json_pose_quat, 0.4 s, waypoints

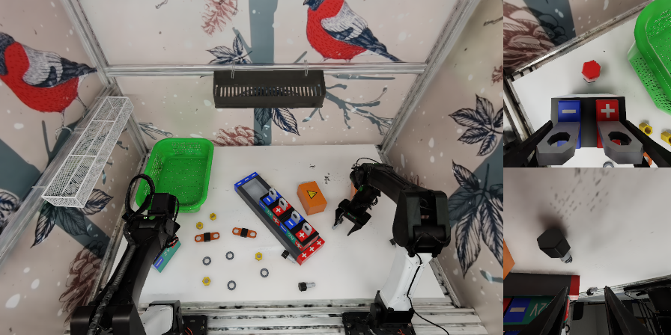R 292 -260 58, -31 31 -90, -71 -70 0, 46. L 229 381 115, 24 44 -87, 87 -49 -1, 90. Camera -111 72 887, 64 -1 -77, -2 -100 0
{"right": {"position": [0.292, -0.260, 0.058], "rotation": [0.087, -0.898, 0.378, 0.208], "gripper": 0.046}, "left": {"position": [0.229, 0.381, 0.115], "rotation": [0.136, -0.834, -0.486, -0.221], "gripper": 0.090}}

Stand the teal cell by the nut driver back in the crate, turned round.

{"left": {"position": [0.229, 0.380, 0.115], "rotation": [0.134, -0.835, -0.485, -0.220], "gripper": 0.043}}
